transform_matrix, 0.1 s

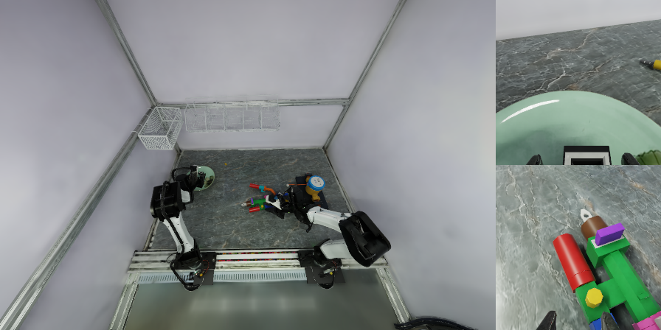R 237 -68 72, 23 82 -52, 97 -26 2, 29. L 483 352 53, 91 -23 -34, -25 -97 -1, 48. Camera -108 38 889, 62 0 -78, -2 -100 -1
right matrix: 0.118 0.966 0.232 0.237 0.503 -0.260 0.824 -0.068 0.856 0.019 -0.517 0.072; gripper: 0.029
left matrix: 0.332 -0.249 0.910 0.483 -0.095 -0.969 -0.230 0.352 0.939 -0.011 -0.345 0.053; gripper: 0.048

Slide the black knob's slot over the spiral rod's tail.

right matrix: 0.118 0.966 0.232 0.237 0.503 -0.260 0.825 -0.067 0.856 0.020 -0.516 0.072; gripper: 0.030
left matrix: 0.332 -0.248 0.910 0.483 -0.095 -0.969 -0.229 0.352 0.939 -0.011 -0.345 0.053; gripper: 0.044
